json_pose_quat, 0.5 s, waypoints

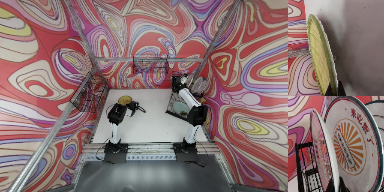R 522 -349 309, 60 -73 -33, -76 -65 7, 9. L 456 255 25, 76 43 -49, -43 -24 -87, 6. Camera -120 63 892, 64 -1 -77, 0 -100 0
{"right": {"position": [0.522, -0.349, 0.309], "rotation": [0.268, 0.748, -0.321, 0.515], "gripper": 0.009}, "left": {"position": [0.456, 0.255, 0.025], "rotation": [0.437, -0.744, 0.437, -0.254], "gripper": 0.006}}

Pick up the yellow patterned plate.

{"right": {"position": [0.500, -0.338, 0.309], "rotation": [0.271, 0.755, -0.321, 0.503], "gripper": 0.024}, "left": {"position": [0.444, 0.207, 0.057], "rotation": [0.358, -0.695, 0.526, -0.335], "gripper": 0.000}}
